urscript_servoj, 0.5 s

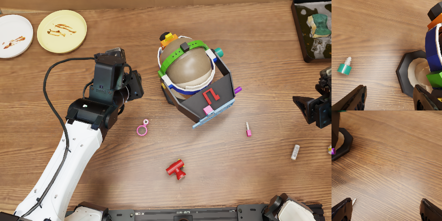R joints -35 70 60 -51 -42 -49, 296 -320 221, 69 33 -65, 43 -90 0, 65. L joints -16 78 60 -28 -2 -26, 371 140 195, 67 -18 -72, 6 -96 29, 47. Camera 36 34 888, 33 1 -94, -3 -100 -3
servoj([-0.6139, 1.2193, 1.0478, -0.8975, -0.7396, -0.8511]) # right
rq_move(78) # right
servoj([-0.2862, 1.3692, 1.0470, -0.4882, -0.0337, -0.4624]) # left
rq_move(128) # left

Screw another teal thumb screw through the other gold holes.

rq_move(76) # right
servoj([-0.1222, 1.3334, 0.6453, 0.0379, 0.0848, -0.1155]) # left
rq_move(113) # left
